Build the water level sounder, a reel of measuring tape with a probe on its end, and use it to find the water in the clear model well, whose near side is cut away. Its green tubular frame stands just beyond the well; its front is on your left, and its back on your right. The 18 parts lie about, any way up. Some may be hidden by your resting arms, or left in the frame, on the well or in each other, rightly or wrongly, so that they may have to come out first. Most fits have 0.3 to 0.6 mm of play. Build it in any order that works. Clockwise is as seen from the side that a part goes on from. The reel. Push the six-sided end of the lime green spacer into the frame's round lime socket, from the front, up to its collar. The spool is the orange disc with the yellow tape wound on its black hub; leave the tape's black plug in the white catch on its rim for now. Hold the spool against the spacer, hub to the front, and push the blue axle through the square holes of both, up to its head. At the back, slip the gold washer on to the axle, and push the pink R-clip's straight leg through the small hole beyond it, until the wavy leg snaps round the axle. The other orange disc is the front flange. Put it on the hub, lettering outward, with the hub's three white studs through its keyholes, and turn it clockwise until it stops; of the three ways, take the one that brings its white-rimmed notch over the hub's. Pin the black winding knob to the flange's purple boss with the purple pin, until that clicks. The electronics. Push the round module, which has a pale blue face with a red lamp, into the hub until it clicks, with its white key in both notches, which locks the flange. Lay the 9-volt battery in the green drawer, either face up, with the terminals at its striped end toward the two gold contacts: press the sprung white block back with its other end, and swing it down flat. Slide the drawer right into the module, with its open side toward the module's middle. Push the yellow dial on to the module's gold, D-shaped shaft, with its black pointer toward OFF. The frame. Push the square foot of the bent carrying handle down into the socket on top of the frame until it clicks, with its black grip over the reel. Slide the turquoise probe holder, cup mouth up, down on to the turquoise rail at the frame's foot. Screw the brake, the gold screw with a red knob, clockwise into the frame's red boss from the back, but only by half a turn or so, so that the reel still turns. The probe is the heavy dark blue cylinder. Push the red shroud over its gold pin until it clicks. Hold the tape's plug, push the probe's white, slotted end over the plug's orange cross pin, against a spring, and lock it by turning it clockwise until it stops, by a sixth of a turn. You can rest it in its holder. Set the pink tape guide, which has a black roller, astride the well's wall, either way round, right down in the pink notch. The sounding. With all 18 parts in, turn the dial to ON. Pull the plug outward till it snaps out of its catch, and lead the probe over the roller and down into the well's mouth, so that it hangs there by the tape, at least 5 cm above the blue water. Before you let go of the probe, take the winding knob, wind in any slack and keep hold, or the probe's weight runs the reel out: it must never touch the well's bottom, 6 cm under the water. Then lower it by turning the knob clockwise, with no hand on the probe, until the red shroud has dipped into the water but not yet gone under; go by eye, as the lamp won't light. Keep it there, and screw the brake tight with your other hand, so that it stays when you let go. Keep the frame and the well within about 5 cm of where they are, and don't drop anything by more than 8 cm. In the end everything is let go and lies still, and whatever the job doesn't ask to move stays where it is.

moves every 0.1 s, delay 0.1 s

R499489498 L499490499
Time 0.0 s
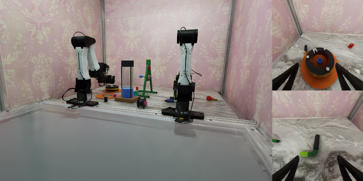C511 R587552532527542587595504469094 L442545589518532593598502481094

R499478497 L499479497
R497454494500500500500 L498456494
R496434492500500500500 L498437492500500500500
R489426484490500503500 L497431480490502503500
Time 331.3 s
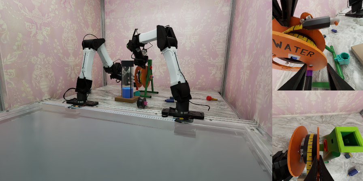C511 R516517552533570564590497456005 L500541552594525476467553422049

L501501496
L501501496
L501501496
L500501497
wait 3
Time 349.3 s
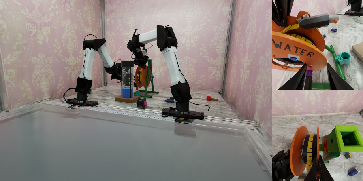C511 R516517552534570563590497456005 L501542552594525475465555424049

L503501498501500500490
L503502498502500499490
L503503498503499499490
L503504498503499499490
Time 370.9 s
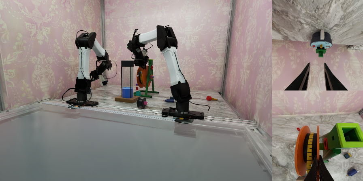C511 R517517552534570563589496456005 L405545572433571521474504404034

R500497501 L497502495496500503500
R500497501 L499500497
R501498501
R500497501
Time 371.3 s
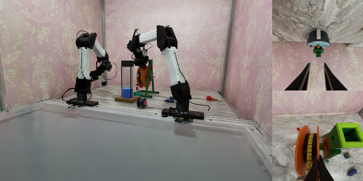C511 R517517552534570563589496456005 L404545571430569518474499403034

R501498501
R501498501
R500497501 L500499502
R501498501 L501499502
R500497501 L501499502
R500498501 L501499502
R501497501 L501499502
R500497501 L501499502
R500498501
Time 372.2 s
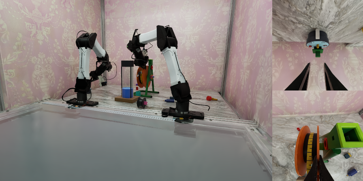C511 R517517552534570563589496456005 L404545571430569518474499403034

R500497501
R501497501
R500498501
R500498501 L496506501
R501498501 L491511502501500501500
R500498501 L492511501
R500498501 L490514500
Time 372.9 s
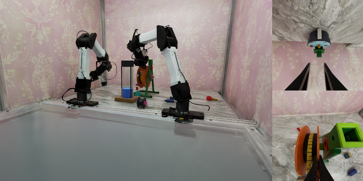C511 R517517552534570563589496456005 L403546571430569519474500403034

R500497501 L490513501501500502500
R500497501 L490513501
R501497501 L491510500
R501498500 L492509501
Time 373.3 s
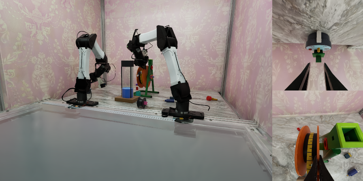C511 R517517552534570563590496456005 L401549572430569519474500403034

R501498500 L492508501501500503500
R502498500 L491510500501500503500
R502498500 L490510499501500503500
R502498500 L491508499
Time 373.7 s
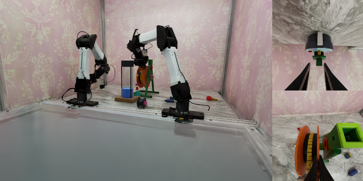C511 R516517552534570563590497456005 L399551572429568519474501403034

R502498500 L493505499
R502498500 L496504499
R501498500 L496503498
R502498500 L496503498
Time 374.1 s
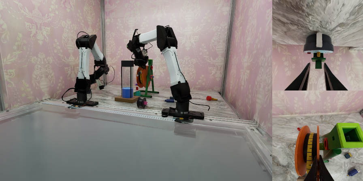C511 R516517552534570563590497456005 L398552572429568520474501403034

R502498500 L496503497
R501498500 L497502498
R501498500 L498501499
hold
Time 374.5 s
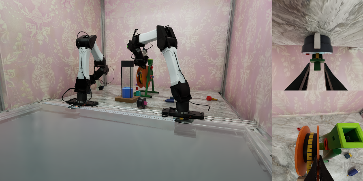C511 R516517552534570563590497456005 L397553572428567519474500403034

hold
L500500499500500500466
L500500499500500500466
L500500500500500500486
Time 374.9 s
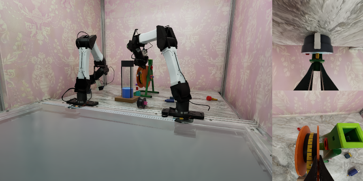C511 R516517552534570563590497456005 L397553572428566519474500403015

L501500500500500500486
L501500500500500500486
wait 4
L500494500499500496490
L499489501498500492490
L499480502498500488490
L499473502498500486490
L502467501499501487490
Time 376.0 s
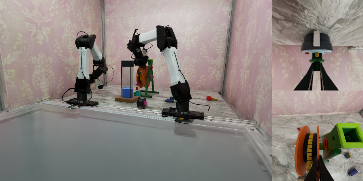C511 R516517552534570563590497456005 L396551572431570517476500403015

L505467499499502489490
L507469497498502491490
L507470496498502493490
L505478496499501494490
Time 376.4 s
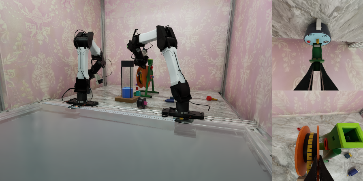C511 R516517552534570563590497456005 L396543573436575517475501403015

L504485496500501495490
L503491496500501496490
L503492498501500496490
L503491500502500496490
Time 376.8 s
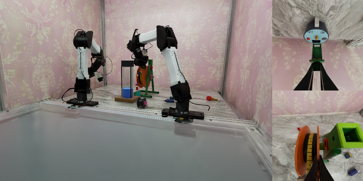C511 R516517552534570563590497456005 L396540572437576515475499403015

L503491500502500496490
L503492501502500497490
L502494501
L501498501
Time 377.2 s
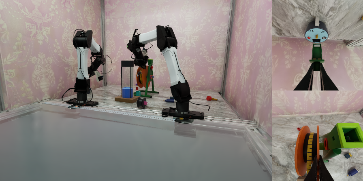C511 R516517552534570563590497456005 L397538572439578516475501403015

hold
hold
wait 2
L500490500
L500479500
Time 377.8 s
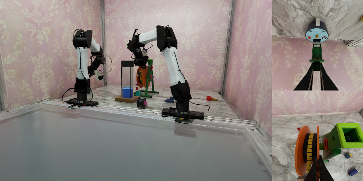C511 R516517552534570563590497456005 L397538572440578516475501403015

L507480505511493493490
L513487508520487485490
L520499509527481479490
L524507513530478476490
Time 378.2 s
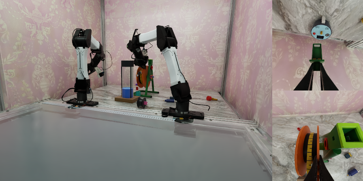C511 R516517552534570563590497456005 L399531573444580521480512403015

L528515518532476474490
L531520522533475472490
L534522526535473469490
L538521529537472466490
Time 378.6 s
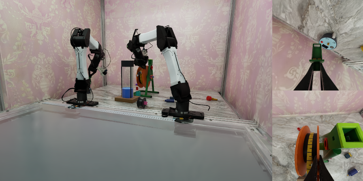C511 R516517552534570563590497456005 L405535576457584532508539408015

L541521531538471463490
L542520532538471460490
L541519532537471458490
L541517532537472456490
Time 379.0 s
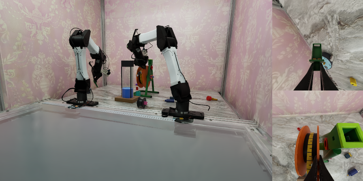C511 R516517552534570563590497456005 L415545580472584547545555429015

L539514530536473453490
L538511528536474452490
L535506526535475450490
L533501524535477448490
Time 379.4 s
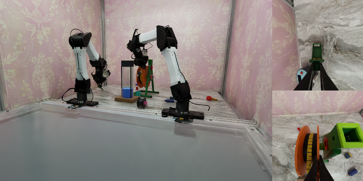C511 R516517552534570563590497456005 L423556582487578561580544460015

L528501521532481451490
L524504518529484455490
L518506518523490468490
L514508515517495479490
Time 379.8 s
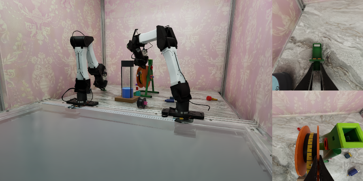C511 R516517552534570563590497456005 L429563585502562578599512488015

L510503510511498488490
L508500505507500492490
L506499501505501495490
L505499501504501496490
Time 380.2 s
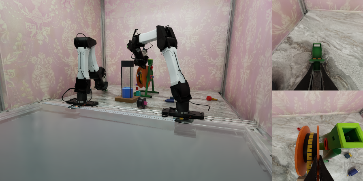C511 R516517552534570563590497456005 L430564587505557582599505491015

L505499501504501497490
L505499501504501497490
L504498501504500498490
L502497501503500498490
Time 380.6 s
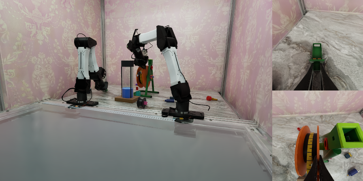C511 R516517552534570563590497456005 L430564587506556583600503491015

L502497501
L502497502
L502497502
L501498501
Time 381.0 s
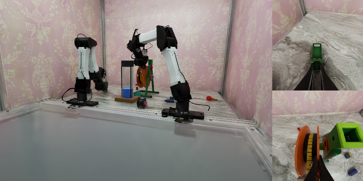C511 R516517552534570563590497456005 L431564587507554584600501491015

hold
hold
L500501500
L500503500
L500505500
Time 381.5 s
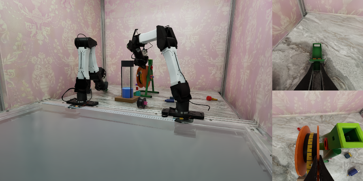C511 R516517552534570563590497456005 L431564588507554584600501490015

L500506500
L500504500
L500503499
L500503498
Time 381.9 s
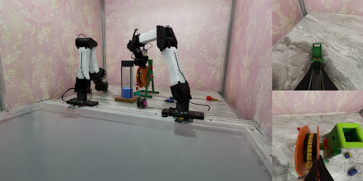C511 R516517552534570563590497456005 L431565588507553584600501490015

L500503498
L500503498
L499503498
L499503498
L499503499
L499503499
L499503499
L499503499
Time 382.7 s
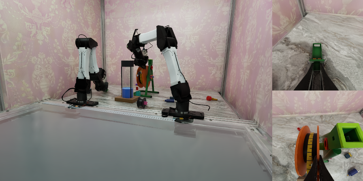C511 R516517552534570563590497456005 L431565588508553585600501490015

L499503499
L499503499
L500501500
L500500501500500500490
L500500501500500500515
L500500501500500500515
L500499501500500500513
L500497501
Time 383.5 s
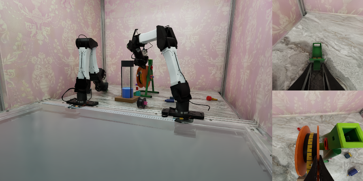C511 R516517552534570563590497456005 L431565588508553584600501490029

L500496502
L500496502
L500496502
L501496502
L500488494
L499481486
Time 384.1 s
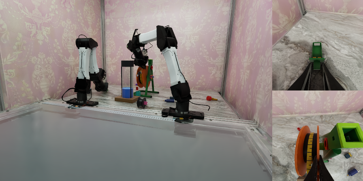C511 R516517552534570563590497456005 L431566588508554584600501490029

L498471475
L497469467
L490477468489503505500
L482486472478507510500
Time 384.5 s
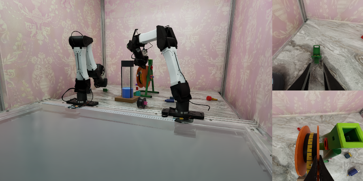C511 R516517552534570563590497456005 L431554582509549587599501489029

L476500480465512516540
L472508485458517520540
L473517482450522522540
L473523476445525523526
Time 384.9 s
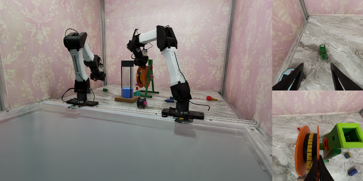C511 R516517552534570563590497456005 L423544583506567574598511482073

L472522472443526523516
L471516468443526522500
L468511466443526523500
L464507464442525524500
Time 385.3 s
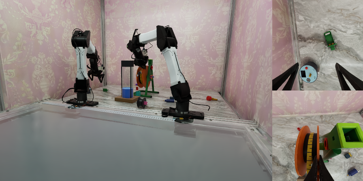C511 R516517552534570563590497456005 L415546586501594534588516455093

L462506461444524523500
L461505459445522522500
L468511456458516516500
L475516457470510510500
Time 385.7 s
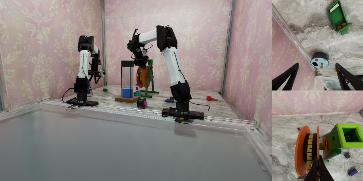C511 R516517552534570563590497456005 L406549586483598495573509432093

L484511461481505506500
L489506472487503504500
L493500480490502503500
L495498484492502502500
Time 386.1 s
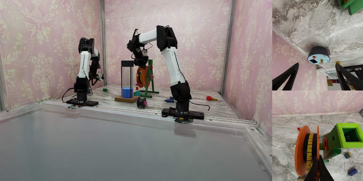C511 R516517552534570563590497456005 L402553580477596482569503427093

L495498484492501502500
L495498484492501502500
L496498485493501501500
L497499488494500501500
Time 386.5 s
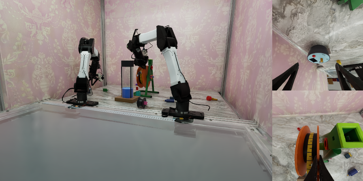C511 R516517552534570563590497456005 L401552578475595480568502426093

L498500491496500500500
L500500495
L500501498
hold
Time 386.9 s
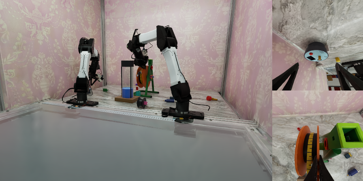C511 R516517552534570563590497456005 L401552575475594476568499426093

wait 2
L498507500
L495514498501500501500
L496512499
L495512503503500501500
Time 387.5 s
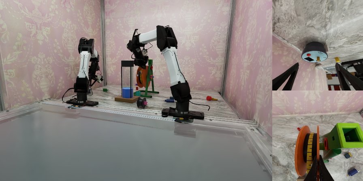C511 R516517552534570563590497456005 L400555573475593473568497427093

L495510507505500501500
L494511506505500501500
L496508506505500501500
L496506507505501501500
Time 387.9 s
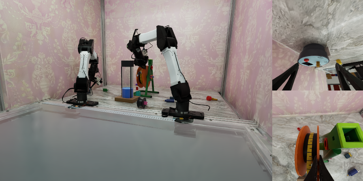C511 R516517552534570563590497456005 L398558572475593472568497427093

L497507507505501501500
L496509506504500501500
L497511504504500500500
L497511503
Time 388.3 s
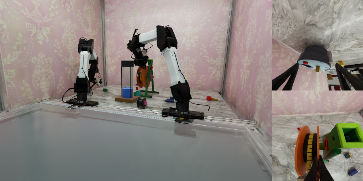C511 R516517552534570563590497456005 L397559573472593475567501426093

L500510501
L502508499
L504506498
L505506497499500497500
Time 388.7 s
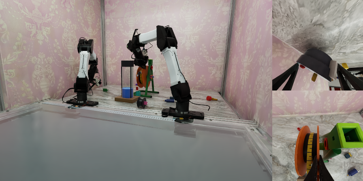C511 R516517552534570563590497456005 L395561574470593478567504426093

L505505497499500497500
L505505497499500497500
L505505496498500496500
L505504496498500496500
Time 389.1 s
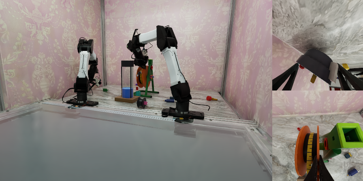C511 R516517552534570563590497456005 L395561574470593479567505426093

L506504496498499497500
L506504496498499497500
L506503496498499497500
L506503496498499497500
L506503496498499497500
